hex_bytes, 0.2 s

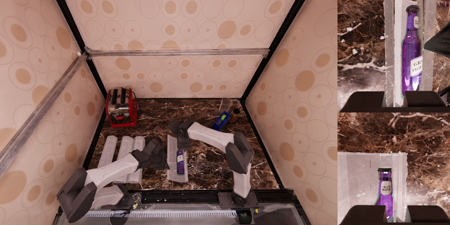R 90 812 373, 5 98 20, 100 -5 0, 3. L -3 813 270, 56 80 23, 82 -57 0, 3. Camera 876, 0 77 64, 100 0 0

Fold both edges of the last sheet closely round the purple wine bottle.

8097C37EC8028077FFB557FF7FD8008037FF7FEFFF
